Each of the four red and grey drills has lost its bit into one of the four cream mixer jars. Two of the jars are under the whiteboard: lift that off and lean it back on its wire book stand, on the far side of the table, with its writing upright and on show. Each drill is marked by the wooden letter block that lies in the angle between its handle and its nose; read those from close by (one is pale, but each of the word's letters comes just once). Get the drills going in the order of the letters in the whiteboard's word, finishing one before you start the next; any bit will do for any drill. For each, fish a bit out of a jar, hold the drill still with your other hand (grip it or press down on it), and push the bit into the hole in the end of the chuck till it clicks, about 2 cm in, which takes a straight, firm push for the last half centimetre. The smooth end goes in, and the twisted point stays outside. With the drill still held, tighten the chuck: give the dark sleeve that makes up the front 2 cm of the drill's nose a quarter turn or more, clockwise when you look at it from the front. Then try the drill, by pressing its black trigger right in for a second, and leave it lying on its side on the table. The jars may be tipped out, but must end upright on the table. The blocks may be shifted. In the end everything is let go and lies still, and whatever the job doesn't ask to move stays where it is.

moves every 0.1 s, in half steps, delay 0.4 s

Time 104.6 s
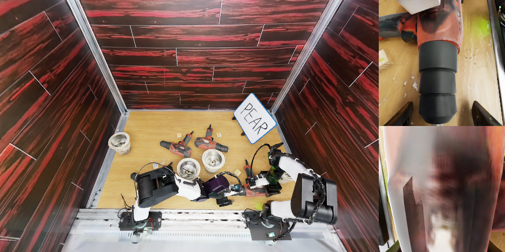C551 R599720318490597480490519598068 L555718314574566516513510401069

L500496487442508495500
L502492493453506496500
L501492497463504497500
L501490496474504498500
L503488495481504500500
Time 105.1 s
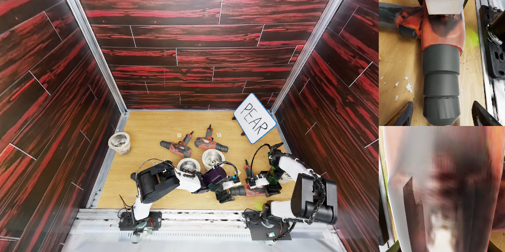C551 R599720318490597480490519598068 L555717315577564496512479403069

L505486494487504498500
L503488497489502499500
L501490497491502499500
L501490497492502501500
L502492499494502500500
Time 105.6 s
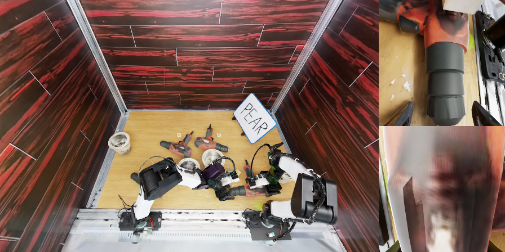C551 R599720318490597480490519598068 L555718315578561486511464407069

L502494499
hold
hold
hold
hold
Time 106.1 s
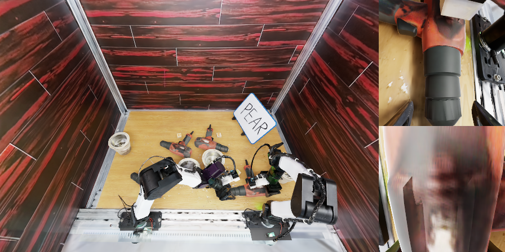C551 R599720318490597480490519598068 L556716315578560483510461408069

hold
L501498502500500500460
L501498502500500500460
L501498502500500500474
L501498502500500500488
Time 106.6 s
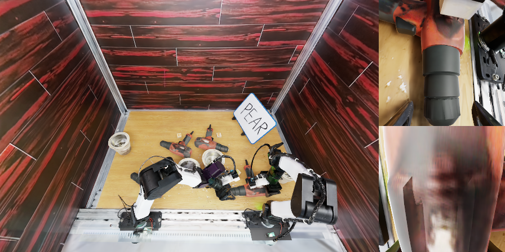C551 R599720318490597480490519598068 L556716315578560482510460409069

L501498502500500500488
L501498502500500500488
L499500504504500501490
L500502506511500501490
L499502511522498503490
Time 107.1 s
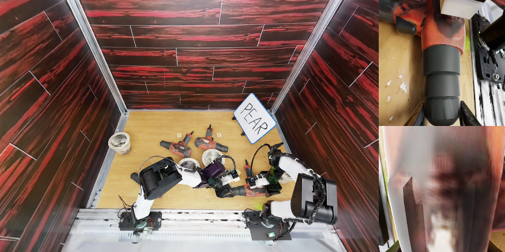C551 R599720318490597480490519598068 L555717315578560482510460409039

L500502515535498506490
L500500515548496506490
L498500520559494508490
L498498520565492507490
L498498520567490506490
L498496520567490506490
L498494520564490505490
L497494518563492505490
L499492515560492504490
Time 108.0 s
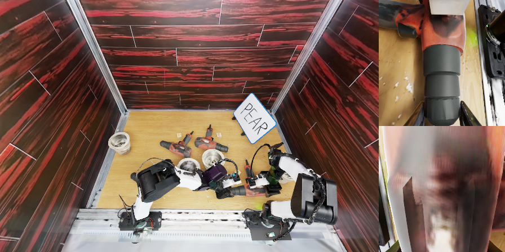C551 R599720318490597480491519598068 L555717315576565496511481402039

L497496509551494503490
L497498503540496502490
L497498503530498501490
L497498503521498500490
L497498503515500500490
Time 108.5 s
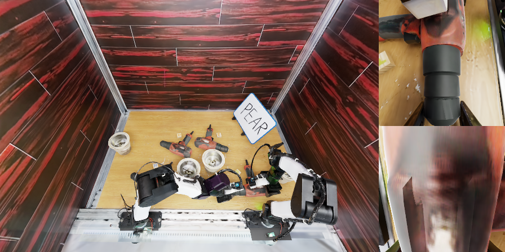C551 R599720318490597480490519598068 L556717315573566518512513402039

L497498503512500498490
L497498503512500498490
L497498503512500498490
L499498503508500499490
hold
